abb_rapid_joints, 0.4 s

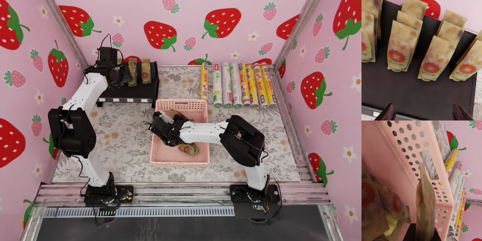R joints 63 114 75 -29 57 -10, 318 -1 100, 83 -20 -51, 41 -40 82, 15. L joints -5 104 91 -37 -4 -20, 488 277 195, 65 2 -76, 23 -96 17, 63. Camera -167 -3 889, 51 1 -86, -1 -100 -1
T_ROB_R: MoveAbsJ [63.3,114.0,75.3,-28.7,56.6,-9.8], vmax, fine, tool0;
T_ROB_R: g_MoveTo 14.8;
T_ROB_L: MoveAbsJ [-5.0,103.5,91.2,-36.6,-4.4,-20.1], vmax, fine, tool0;
T_ROB_L: g_MoveTo 63.3;

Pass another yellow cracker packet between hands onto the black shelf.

T_ROB_R: MoveAbsJ [64.5,114.2,71.4,-2.0,64.6,-36.9], vmax, fine, tool0;
T_ROB_R: g_MoveTo 12.3;
T_ROB_L: MoveAbsJ [-9.6,104.5,102.5,-60.8,-4.7,-44.1], vmax, fine, tool0;
T_ROB_L: g_MoveTo 63.9;
